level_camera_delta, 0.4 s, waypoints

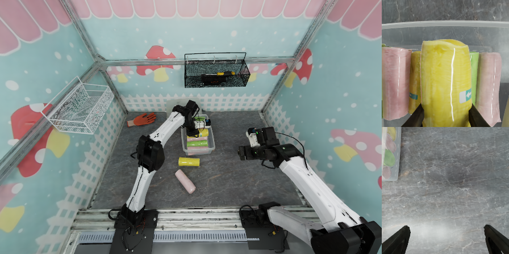R 300 626 333, -6 87 48, 99 0 11, 94. L 34 682 495, 38 92 12, 10 9 -99, 43. Camera 797, 0 78 62, 100 0 0

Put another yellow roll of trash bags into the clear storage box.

R500500500500500500501 L498540537502504497457
